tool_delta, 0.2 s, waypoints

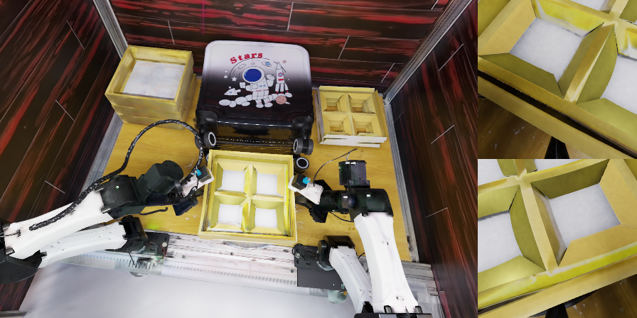R 181 746 251, -64 72 25, 40 4 92, 0. L -103 739 271, 61 73 30, 42 2 -91, 0. Camera 914, 1 89 46, 100 -1 0

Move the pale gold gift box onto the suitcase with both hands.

R535491491506516495500 L540511488495513501500
